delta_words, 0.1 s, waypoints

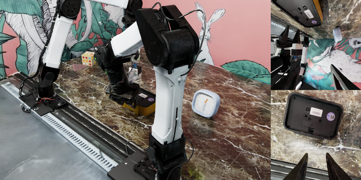R -26 514 764, 20 93 32, 87 -2 -49, 44. L 41 383 918, 34 46 -82, 91 8 42, 71. Camera 579, 0 51 86, 100 0 0

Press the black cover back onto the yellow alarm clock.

R right 10 up 5 away 9 tipaway 2 cw 8 tipright 1 open 1 L left 2 up 3 near 2 tipaway 0 open 1
